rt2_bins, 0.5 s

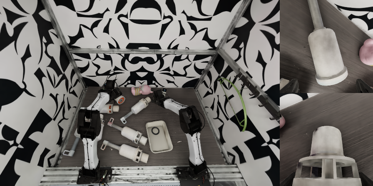R 547 -168 43, 63 -18 -76, -39 -91 -10, 87. L 547 224 117, 57 -9 -82, 40 -84 37, 83. Camera -91 66 900, 65 -5 -76, -3 -100 4

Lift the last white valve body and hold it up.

0 128 128 128 128 128 128 0 135 128 118 127 131 150 16
